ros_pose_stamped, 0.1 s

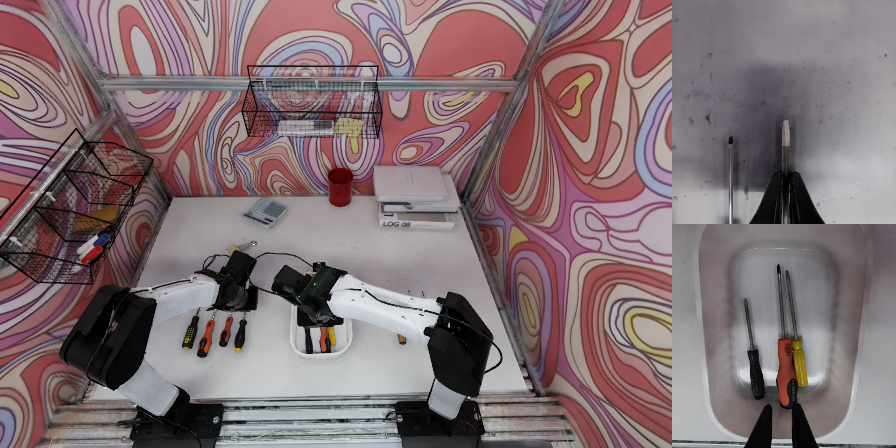R 207 -27 126, 26 1 -97, 3 -100 0, 13. L 300 198 18, 32 2 -95, 0 -100 -2, 4. Camera -122 -57 883, 64 -1 -77, -1 -100 0
right_pose: {position: {x: 0.2068, y: -0.0274, z: 0.1259}, orientation: {x: -0.991, y: -0.016, z: -0.132, w: 0.001}}
right_gripper: {position: 0.0132}
left_pose: {position: {x: 0.3000, y: 0.1978, z: 0.0178}, orientation: {x: -0.987, y: 0.002, z: -0.161, w: 0.012}}
left_gripper: {position: 0.0039}

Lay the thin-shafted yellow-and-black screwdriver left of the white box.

right_pose: {position: {x: 0.2074, y: -0.0282, z: 0.1267}, orientation: {x: -0.991, y: -0.016, z: -0.133, w: 0.000}}
right_gripper: {position: 0.0127}
left_pose: {position: {x: 0.3064, y: 0.1921, z: 0.0268}, orientation: {x: -0.985, y: 0.004, z: -0.173, w: 0.002}}
left_gripper: {position: 0.0000}
